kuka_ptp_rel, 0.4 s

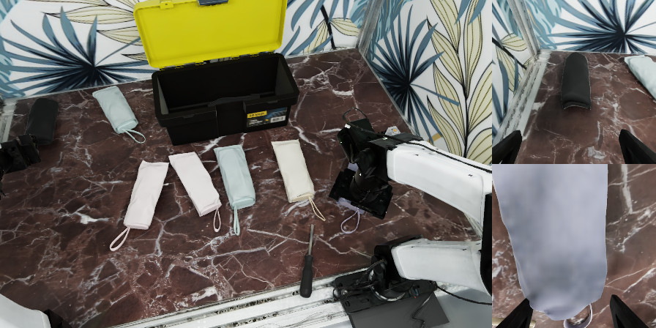R joints 4 67 31 -48 7 45, 178 -312 36, 11 -12 -99, -66 -76 2, 73. L joints 21 100 50 21 15 8, 462 428 119, 87 5 -49, 6 -100 1, 93. Camera -104 8 722, 54 -12 -83, -23 -97 0

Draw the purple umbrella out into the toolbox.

R: PTP_REL {A1 -0.34, A2 1.06, A3 -1.26, A4 2.59, A5 -0.07, A6 -0.31}
R: GRIP(73.5)
L: GRIP(94.1)
